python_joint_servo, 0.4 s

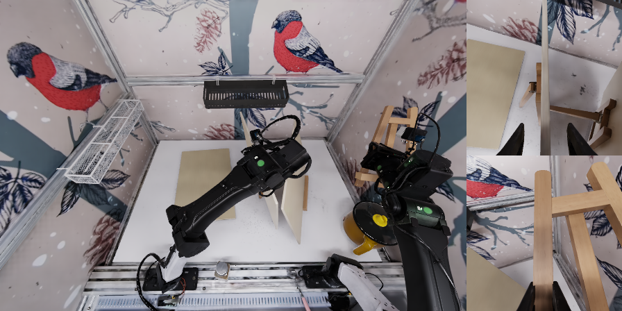R joints -18 52 64 -20 -1 6, 312 -400 400, 95 -27 -13, -29 -95 -11, 18. L joints -62 120 145 -85 -44 -66, 311 -32 334, 78 3 -63, 19 -96 19, 44. Camera -50 62 797, 64 0 -77, -1 -100 -1
right.servo_j([-0.306, 0.915, 1.126, -0.351, -0.016, 0.100])
right.gripper.move(0.018)
left.servo_j([-1.077, 2.089, 2.524, -1.483, -0.772, -1.145])
left.gripper.move(0.044)

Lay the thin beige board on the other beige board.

right.gripper.move(0.000)
left.servo_j([-1.077, 2.086, 2.524, -1.481, -0.772, -1.145])
left.gripper.move(0.040)
